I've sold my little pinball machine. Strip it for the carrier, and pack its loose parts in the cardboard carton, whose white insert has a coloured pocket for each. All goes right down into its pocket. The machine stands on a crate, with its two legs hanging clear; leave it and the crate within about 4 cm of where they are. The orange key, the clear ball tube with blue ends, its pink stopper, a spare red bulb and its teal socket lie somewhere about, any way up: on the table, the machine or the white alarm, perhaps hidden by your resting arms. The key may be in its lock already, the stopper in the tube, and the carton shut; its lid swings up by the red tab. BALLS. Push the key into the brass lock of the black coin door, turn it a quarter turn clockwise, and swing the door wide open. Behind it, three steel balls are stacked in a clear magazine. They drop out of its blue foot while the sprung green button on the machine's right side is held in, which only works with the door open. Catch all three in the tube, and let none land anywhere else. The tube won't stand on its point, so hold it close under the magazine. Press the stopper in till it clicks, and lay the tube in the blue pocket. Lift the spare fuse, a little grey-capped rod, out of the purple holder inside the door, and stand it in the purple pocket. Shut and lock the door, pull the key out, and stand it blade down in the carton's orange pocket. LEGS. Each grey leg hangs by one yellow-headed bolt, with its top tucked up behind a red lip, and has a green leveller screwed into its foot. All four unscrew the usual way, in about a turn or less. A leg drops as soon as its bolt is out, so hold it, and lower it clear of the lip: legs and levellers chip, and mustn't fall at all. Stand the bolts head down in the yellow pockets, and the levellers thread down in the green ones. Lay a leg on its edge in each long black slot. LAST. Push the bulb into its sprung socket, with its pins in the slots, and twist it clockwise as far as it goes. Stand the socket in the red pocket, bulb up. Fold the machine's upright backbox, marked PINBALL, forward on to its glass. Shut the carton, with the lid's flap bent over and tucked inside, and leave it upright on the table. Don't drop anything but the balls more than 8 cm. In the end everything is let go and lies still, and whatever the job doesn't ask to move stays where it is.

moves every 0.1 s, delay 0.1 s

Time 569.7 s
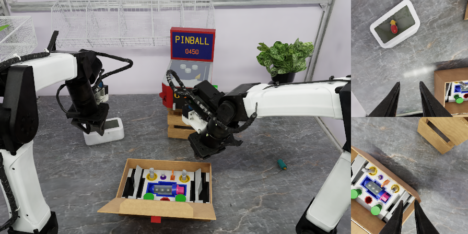C536 R519650404482591537587497549023 L443647425501598519599502483037

R537499499498504499505 L491503533507486500500
R538501501499504499505 L490503535507485500500
R545503502499505498500 L490505540508484499500
R535501500499504499500 L490505533507487500500
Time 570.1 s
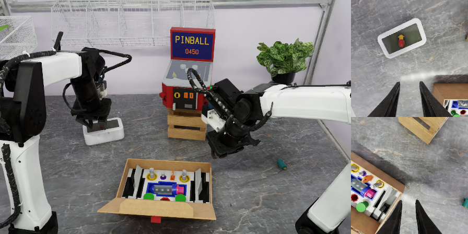C536 R532651406486592537591497541028 L443649434499597524600502495037

R533501501499503499500 L490505533507486500500
R535503501499502499500 L490504535508485500500
R543506503499504499500 L490504540508484500500
R533504500 L490504533507487500500
